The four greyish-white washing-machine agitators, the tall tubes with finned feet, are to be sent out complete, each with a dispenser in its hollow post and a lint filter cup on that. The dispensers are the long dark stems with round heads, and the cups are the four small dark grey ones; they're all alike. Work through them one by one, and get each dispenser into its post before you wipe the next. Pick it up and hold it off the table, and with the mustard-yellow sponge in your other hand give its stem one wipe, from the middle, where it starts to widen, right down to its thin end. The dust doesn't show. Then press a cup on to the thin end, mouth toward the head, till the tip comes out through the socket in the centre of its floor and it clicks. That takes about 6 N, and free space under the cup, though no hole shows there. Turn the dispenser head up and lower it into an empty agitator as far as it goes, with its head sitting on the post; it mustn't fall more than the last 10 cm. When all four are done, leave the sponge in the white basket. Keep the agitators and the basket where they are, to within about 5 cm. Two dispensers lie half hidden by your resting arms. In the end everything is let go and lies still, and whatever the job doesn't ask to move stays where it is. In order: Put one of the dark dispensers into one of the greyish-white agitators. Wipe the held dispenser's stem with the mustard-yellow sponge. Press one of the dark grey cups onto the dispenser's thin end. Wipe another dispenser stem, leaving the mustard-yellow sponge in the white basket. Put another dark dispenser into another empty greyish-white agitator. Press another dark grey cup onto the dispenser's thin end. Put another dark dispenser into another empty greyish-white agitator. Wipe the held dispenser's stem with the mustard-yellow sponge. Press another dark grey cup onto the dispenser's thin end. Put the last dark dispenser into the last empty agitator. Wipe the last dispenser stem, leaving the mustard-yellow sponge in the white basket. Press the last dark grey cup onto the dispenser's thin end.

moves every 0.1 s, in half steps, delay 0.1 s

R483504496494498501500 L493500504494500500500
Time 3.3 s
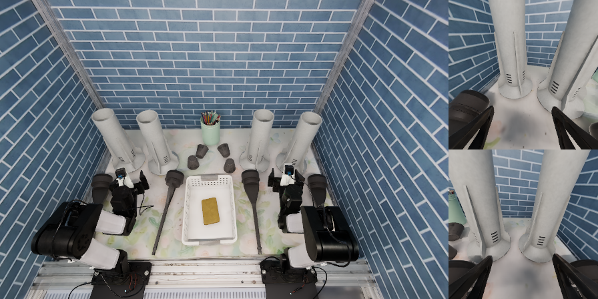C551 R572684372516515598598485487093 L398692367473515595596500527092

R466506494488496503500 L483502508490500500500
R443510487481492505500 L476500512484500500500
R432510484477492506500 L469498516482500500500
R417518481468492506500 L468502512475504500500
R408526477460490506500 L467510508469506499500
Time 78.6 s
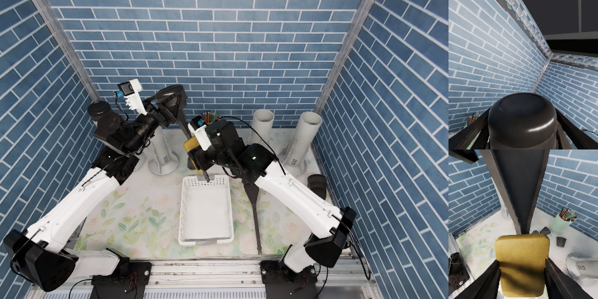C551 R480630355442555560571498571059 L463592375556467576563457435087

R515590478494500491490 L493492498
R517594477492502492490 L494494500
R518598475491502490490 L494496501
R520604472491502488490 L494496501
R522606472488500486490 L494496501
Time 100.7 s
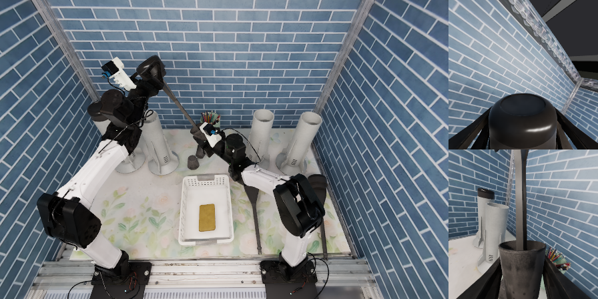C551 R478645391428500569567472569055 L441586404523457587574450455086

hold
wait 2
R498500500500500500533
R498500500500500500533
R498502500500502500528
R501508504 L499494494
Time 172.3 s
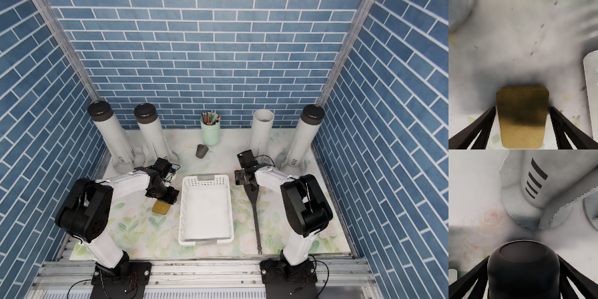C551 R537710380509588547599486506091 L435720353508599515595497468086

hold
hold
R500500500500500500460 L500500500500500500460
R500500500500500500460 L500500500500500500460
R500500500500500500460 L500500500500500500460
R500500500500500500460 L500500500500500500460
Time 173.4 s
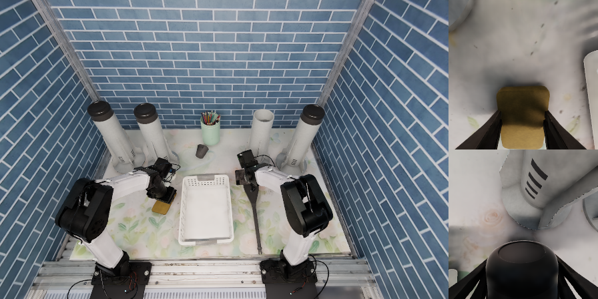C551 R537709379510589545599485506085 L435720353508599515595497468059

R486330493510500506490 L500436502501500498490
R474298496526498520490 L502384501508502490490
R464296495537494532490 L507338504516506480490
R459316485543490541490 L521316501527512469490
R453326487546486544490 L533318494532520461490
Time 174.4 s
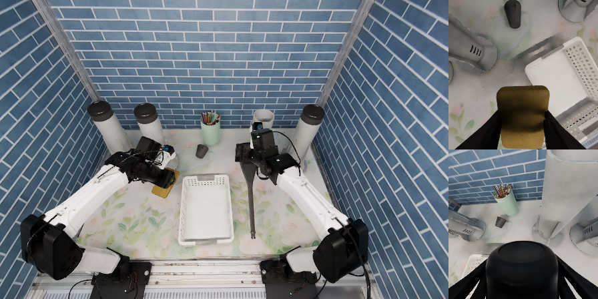C551 R527650378475558578597518517085 L451672354533587536585489448059

R447296495568480557490 L597334482533516482490
R448292490570478557490 L588336480534514481490
R449286486570478559490 L582338482536512481490
R452282481572478558490 L576344483536512481490
R457278476572478558490 L572346484538510478490
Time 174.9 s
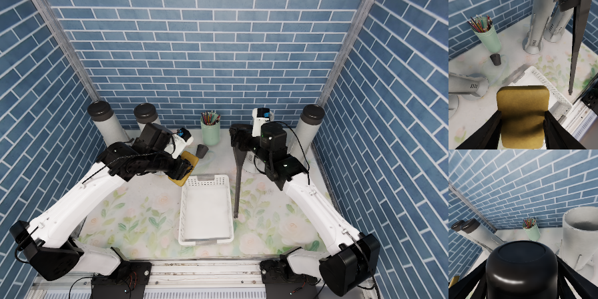C551 R519625380456522587586536535085 L472641350550573548574493433059

R464282470571478554490 L565358488537508476490
R471290466569480553490 L562368493535508475490
R477310465563482546490 L558400510530504478490
R480328462556482544490 L561422528526502479490
R491364463543486533490 L552454537518500483490
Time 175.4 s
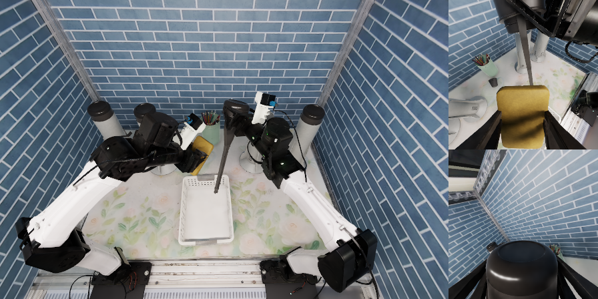C551 R513601379447486584573543553085 L485623349560559554568498427059

R497392464535490524490 L547468540515500486490
R501414463527494518490 L541470539515500486490
R502426467522494515490 L538468538515500486490
R502434468519494512490 L535464535515500484490
R503438470517496512490 L535462533515500484490
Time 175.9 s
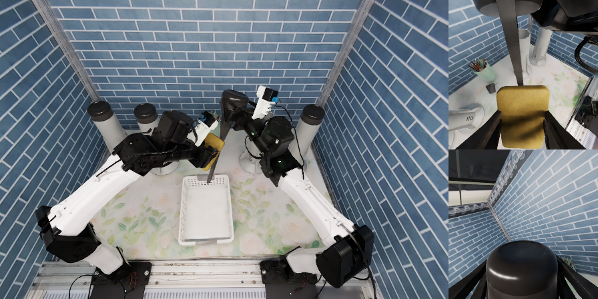C551 R512595378446476581569543559085 L492628355560559554568499427059

R503444472515496511490 L526456522515500484490
R503458479512498507490 L518450514515500484490
R504472483507498504490 L510450508513500486490
R504478484505498505490 L508454506511500487490
R503482487 L508456506512500489490
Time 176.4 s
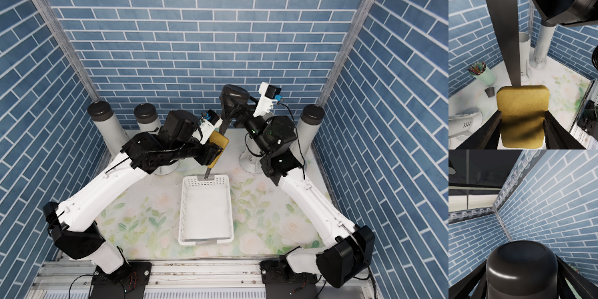C551 R513590376446470579567541562085 L495628357561557556568499427059

R501486489 L508460506510500489490
R501490489 L508464506510500489490
R499500494 L508472506508500492490
R496508499 L505482505505500495490
R492514500495496497490 L503486503505500495490
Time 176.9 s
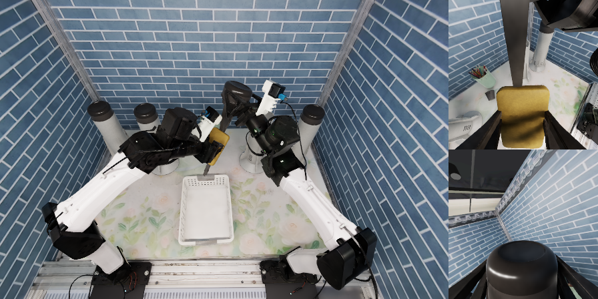C551 R514586375448466578567541562085 L495624357562553557568499427059

R492514502495496497490 L503488503
R490516502495496497490 L503492503
R490516502495496497490 L502492501
R490516502495496497490 L502494501
R490516502495496497490 L502494501
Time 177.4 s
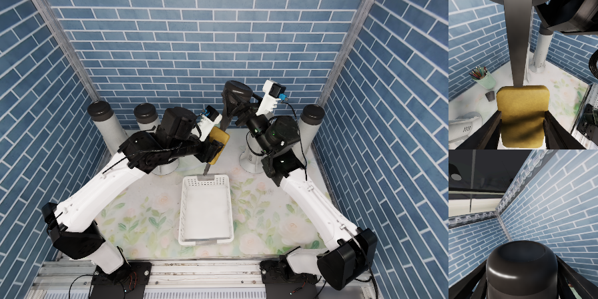C551 R514586375448465578566541563085 L496624358563552557568499427059

R493516504495498497490 L500496502
R492514502495496497490 L500496502
R493516504495496497490 L500516500
R492514502495498497490 L498534499502498500490
R492512502 L493550496
R494506500 L488564493
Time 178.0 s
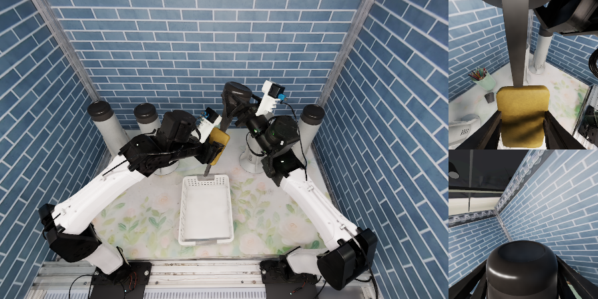C551 R514588375447469579567542561085 L496626358565549559568499426059

R495500497 L481576488498496507490
R500492498 L476586485494496510490
R505484497507500504490 L473598482491496513490
R510480498507502504490 L470608481487496515490
R512480499507504504490 L469618477484498518490
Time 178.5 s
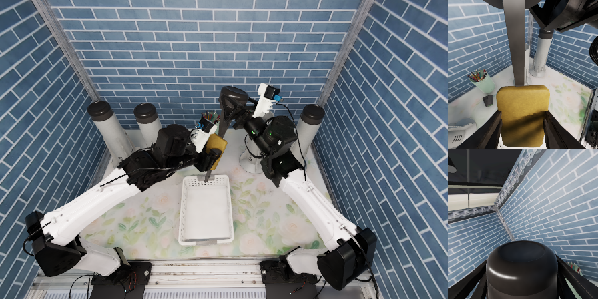C551 R511590375444472578566542563085 L494632356567540562568499427059

R513480501507504504490 L467622475482498521490
R513480501505504505490 L467628473481498521490
R513482501505504505490 L467632473479498524490
R511486501503504505490 L466638471479498524490
R507488502503504503490 L466640469478498526490
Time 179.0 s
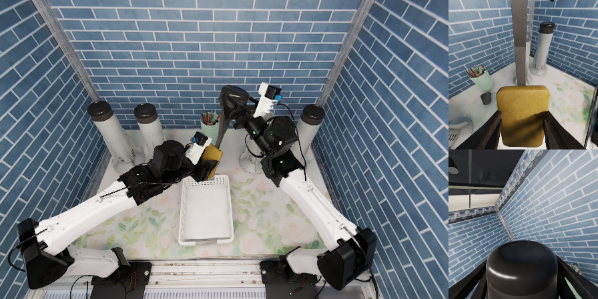C551 R512589375445469577566541563085 L490642353568538563569499427059

R504492501 L465640467478498526490
R503496503 L465638467477500524490
L463636466477500524490
L462636464477500524490
L462634462477500524490
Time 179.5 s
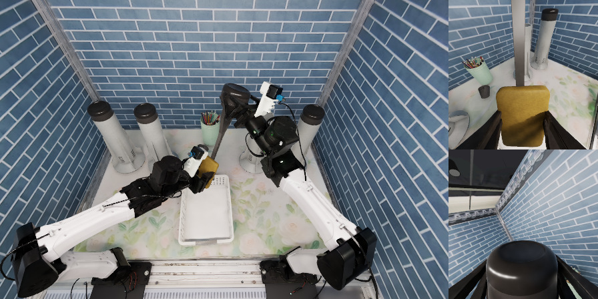C551 R513588375446468578567540563085 L487655350567539563569499427059

L459634461479500524490
L454626454479500524490
L450620448479500524490
L445612444479500524490
R498508500 L444604442479500522490
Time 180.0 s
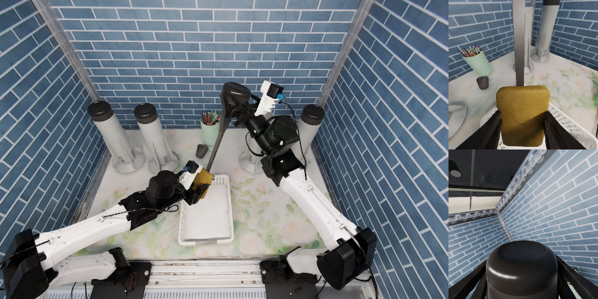C551 R513586374446467577566541563085 L481667345566540563569500427059

R499512502 L456584455480500519490
R497516505497502495490 L470562468482500517490
R500520506500504490490 L481544480485498514490
R500520508499504488490 L481540480485498514490
R500520508499504488490 L481540480485498514490
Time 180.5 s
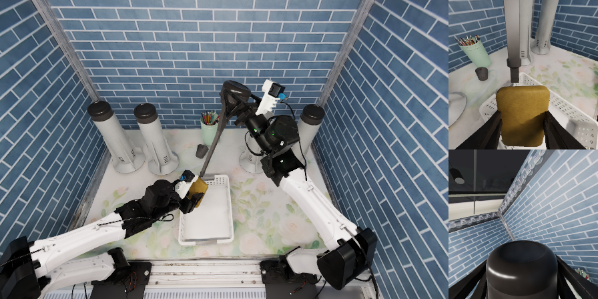C551 R513585374446465576562544564085 L478673341565544562569500427059

R500520508500504490490 L481540482485500514490
R500520508498504492490 L482538484487500514490
R500518506497502495490 L484534485488500511490
R500516506 L489528488490500511490
R501512504 L492520492494500508490
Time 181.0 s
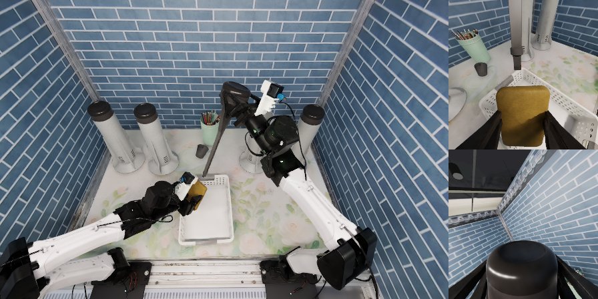C551 R512587374446467577565541564085 L476676339563549560569500428059

R500506502 L497510495495500505490
hold
hold
L503494503
L503492503
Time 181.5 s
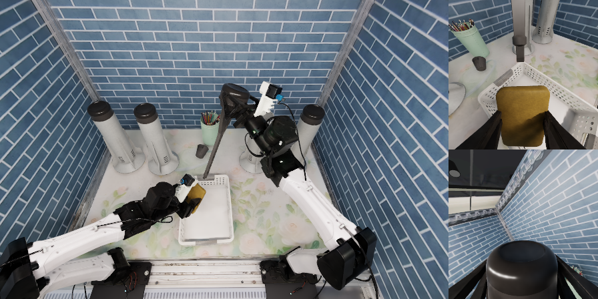C551 R512588375445468578565542563085 L475679338561553558569500428059

L503492503
L503492503
L503492503
L503492503
L503492503
L503492503
L503492503
L503496503
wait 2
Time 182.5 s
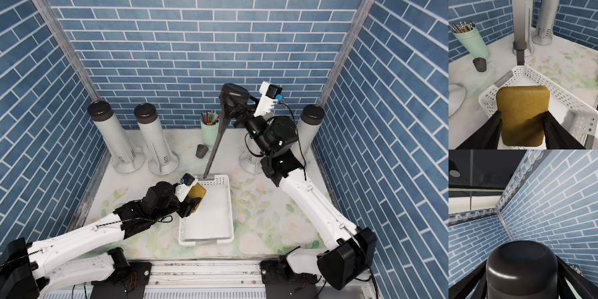C551 R512588375445468577565542563085 L475678339562552559569500428059

hold
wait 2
R515492529500510502490 L496496493494496501490
R531488558501518506490 L495494487487490505490
R545482592502526510490 L506508490472480511490
R554480617503532512490 L516530496461472516490
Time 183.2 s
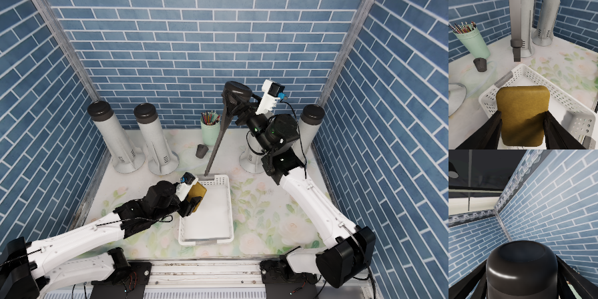C551 R516586380450467580568542560085 L477674338561553559571497430059

R556482620503532514490 L521564501448460523490
R557480614503532514490 L516586498443452527490
R550478593505528513490 L509586496439448529490
R544476578507524513490 L503580495438446532490
R529482549506516509490 L492560494437456538490
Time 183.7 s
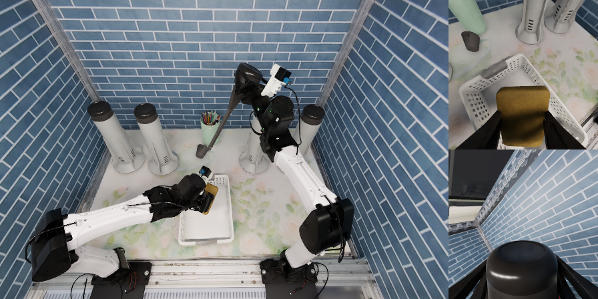C551 R526585400468464587575546547085 L487684341540577550586487451059

R517490529503510505490 L485546487437466544490
R508494515503506503490 L468542479432482550490
R502494510 L457546469424494552490
R500494510 L441598463433500545490
R500496510 L439640453443502537490
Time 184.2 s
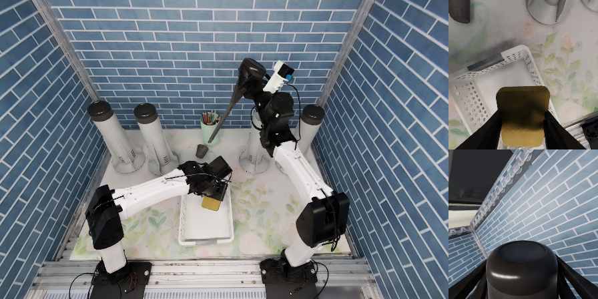C551 R529584402472462588576547545085 L493689346519594527594491466059

R499500511 L441654447458504529490
R498504509 L456644455470504520490
R498506507 L472612472482502511490
L482586484489502505490
L483554488491502504490
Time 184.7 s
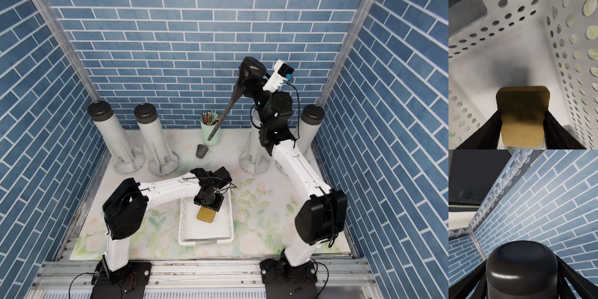C551 R529584404473461588576547544085 L488712341509599513594496465059

L480538486491502506490
L475528483490500509490
L470526481488500511490
L466526478486500512490
L465528476487500514490
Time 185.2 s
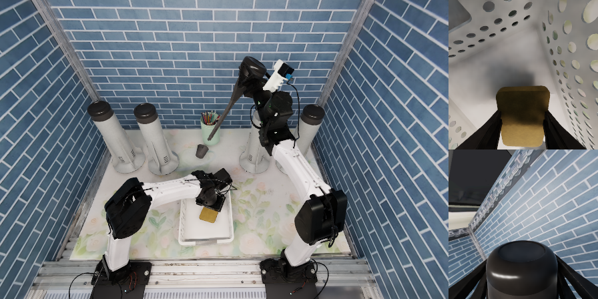C551 R529584404473461588576547544085 L490714342512598514593494465059

L468524477486500512490
L475516483490500509490
L485508489493500506490
L492502494
L497500497
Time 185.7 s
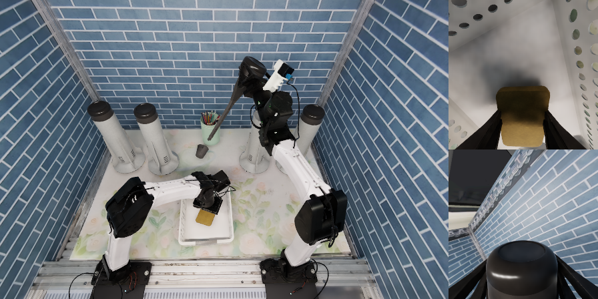C551 R529584404473461588576547544085 L486717340507599509594496465059

hold
hold
hold
hold
L502500501500500500528
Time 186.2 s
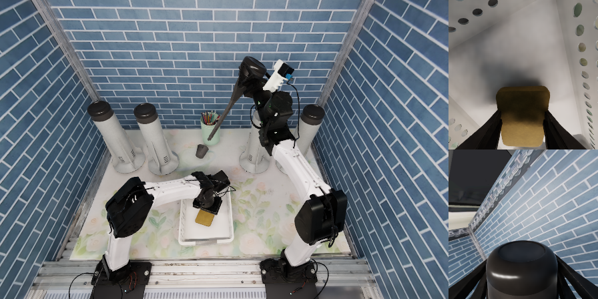C551 R529584404473461588576547544085 L486717339507599509594496465059

L502500500500500500528
L502498501500500500523
L502498501
hold
L502498501
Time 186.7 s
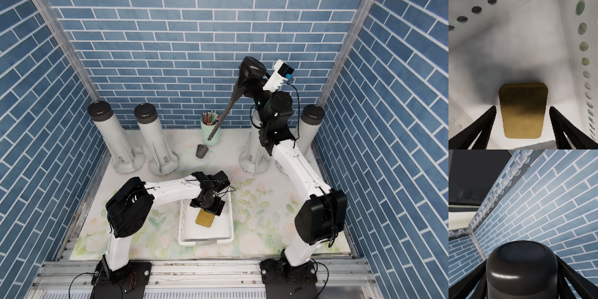C551 R529584404473461588576547544085 L485717339507599508594497465085

L500464500
L500428498
L497378497
L492338494
L472328513508494490500
L454336532511490485500
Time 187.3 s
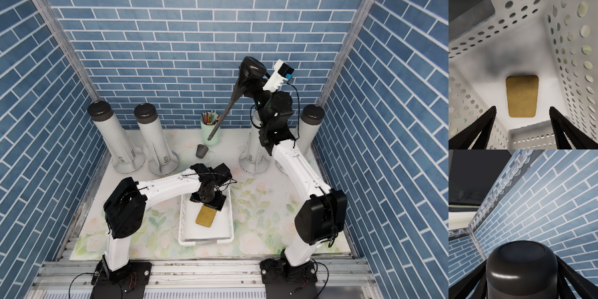C551 R529584404473461588576547544085 L487699341508599510594496465085

L430402575516482480500
L423458612523478476500
L429496639529484474500
L448504657536492472500
L478494677547504472500
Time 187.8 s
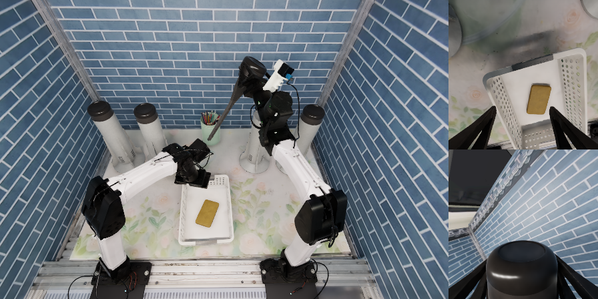C551 R529584404473461588576547544085 L469691361516596521597489480085

L497494686554514476500
L505512686555518482500
L509516687558518484500
L515512676558516484500
L519508666556512484500
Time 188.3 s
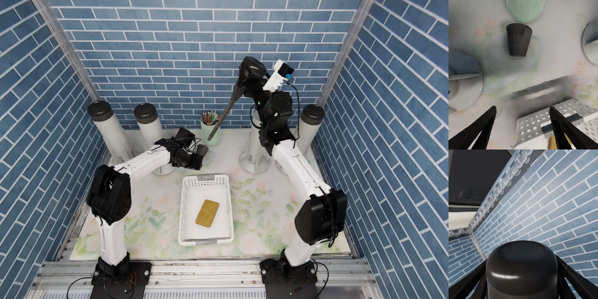C551 R529584404473461588576547544085 L464700391525588541595486473085

L526506640548510486500
L533506617540508488500
L530490581531506490500
L524472554524504490500
L515460537520504491500
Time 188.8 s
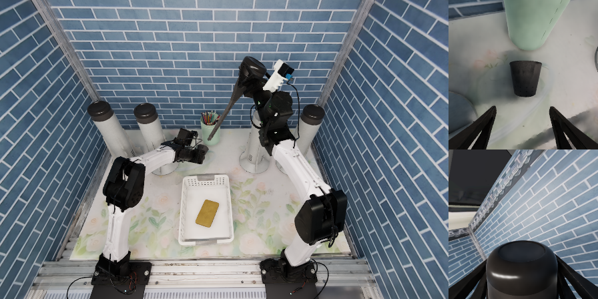C551 R529584404473461588576547544085 L466709407528581552594487468085

L514458532518502491500
L511460528517502492500
L511462526517502492500
L508466523515502494500
L506474515509500496500
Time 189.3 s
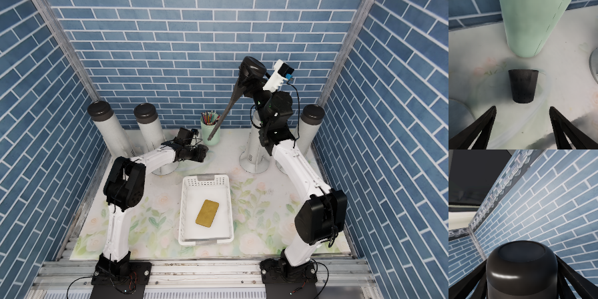C551 R529584404473461588576547544085 L468707410531577556593487466085

L502480510505500497500
L501484504
L500492500
L500494498
L500496498
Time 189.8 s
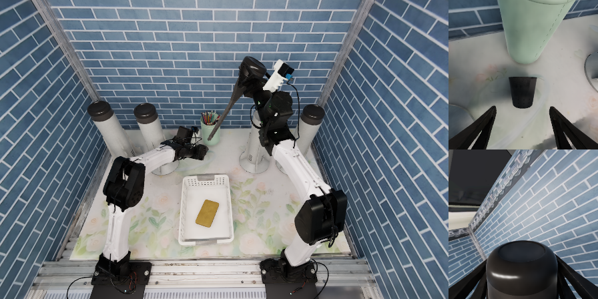C551 R529584404473461588576547544085 L468705411532575558593486466085

L500494498
L500496498
L500496498
L500496498
L500496498
L500496498
L500496498
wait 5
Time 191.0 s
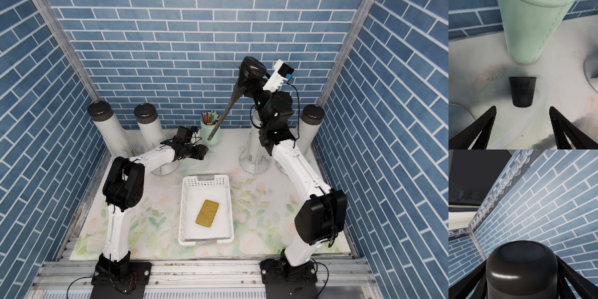C551 R529584404473461588576547544085 L468704411532575557593486466085

L504512509
L507522519
L511536528
L512556530
L507574519495500503500
L505582513493500504500
L505574513493500504500
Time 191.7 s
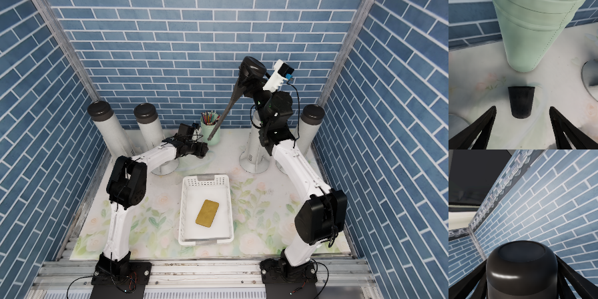C551 R529584404473461588576547544085 L470704416533573559593486465085

L508568517
L508562517
L505560513
L505560513
L507562513
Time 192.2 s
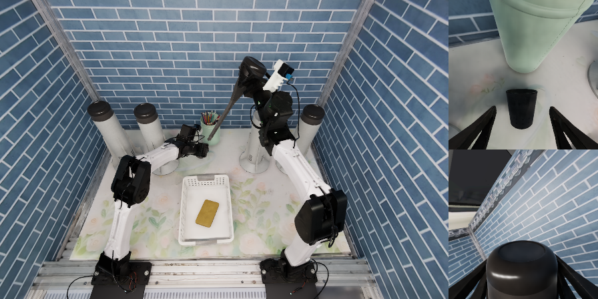C551 R529584404473461588576547544085 L471707418533573559593486465085

L507564513
L504562509
L503556505
L502552501
L502550501
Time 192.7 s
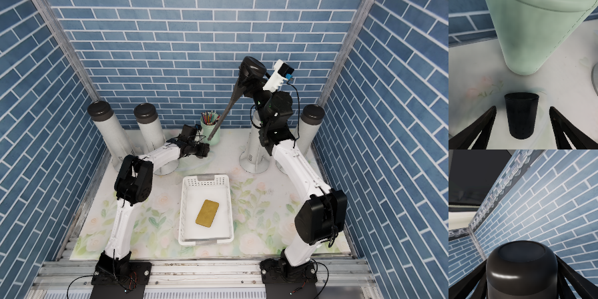C551 R529584404473461588576547544085 L472709420533573559593486465085

L502550501
L502550501
L501546498
L500530498
L500510500
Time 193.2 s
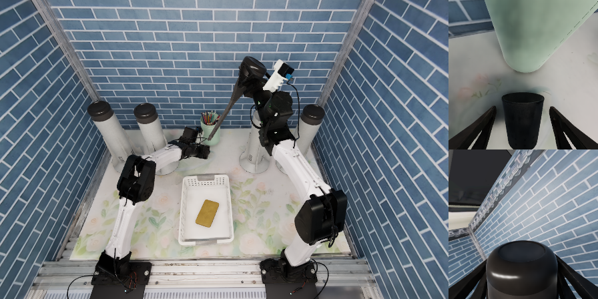C551 R529584404473461588576547544085 L472715420532575557593486466085

hold
hold
hold
L499502496
L501502496
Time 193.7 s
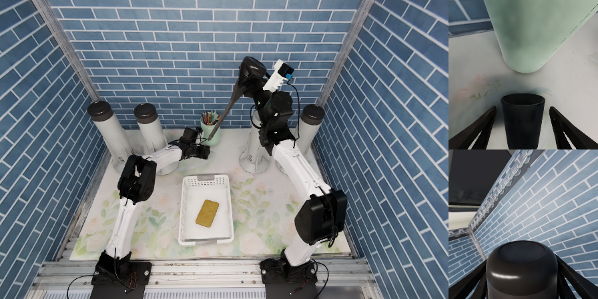C551 R529584404473461588576547544085 L472715420533575558593486466085

L499502496
L501502496
L499502496
L499502496
L499502496
L499502496
L499502496
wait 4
L500498500502500500460
